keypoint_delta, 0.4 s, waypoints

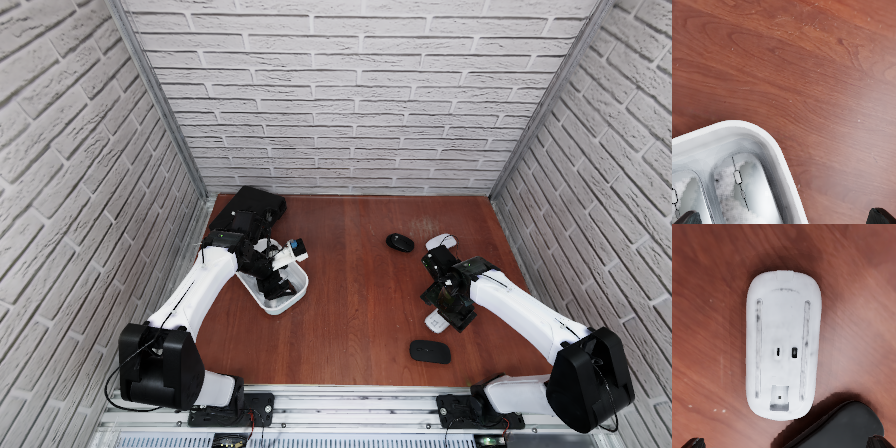R 303 785 335, 14 99 10, 65 -2 -76, 78. L -121 717 400, 52 84 16, 36 -5 -93, 83. Camera 881, 1 77 63, 100 -1 0

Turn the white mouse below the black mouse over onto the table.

R500500500497500503503500497 L501495498505498502504493511
